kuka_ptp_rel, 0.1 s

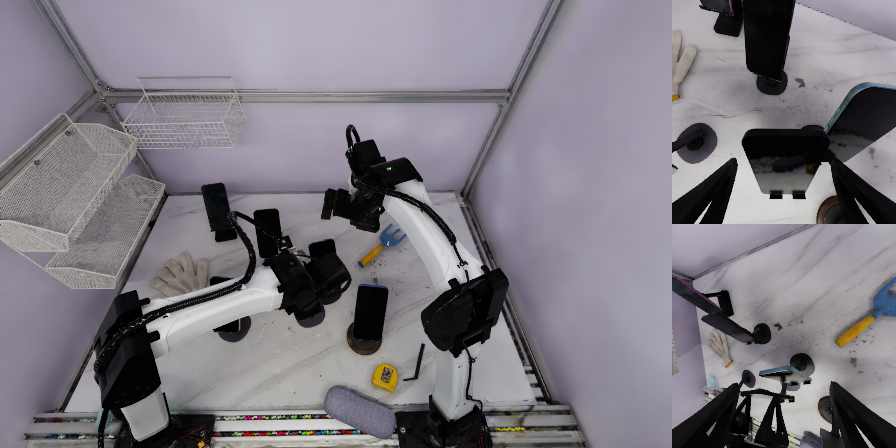R joints 22 113 122 -70 -12 31, 414 -87 240, 33 37 -87, -2 -92 -40, 92. L joints -57 108 90 -61 -37 -76, 298 26 142, 59 19 -79, 36 -93 5, 92. Camera -57 -62 795, 64 -1 -77, -1 -100 1

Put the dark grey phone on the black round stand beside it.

R: GRIP(92.4)
L: PTP_REL {A1 0.07, A2 0.21, A3 -0.21, A4 -0.20, A5 0.10, A6 0.03}
L: GRIP(92.6)
